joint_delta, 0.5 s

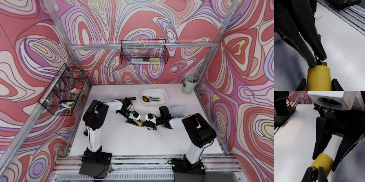R joints 28 103 39 21 -65 -39, 234 -6 93, -15 95 -29, 99 15 -1, 7. L joints -24 114 67 -45 62 94, 246 34 78, -36 -80 -48, -90 43 -5, 30. Camera -134 -10 897, 65 8 -75, 9 -100 -3

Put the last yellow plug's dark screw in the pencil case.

R498498500490497496510 L501500497503496496470
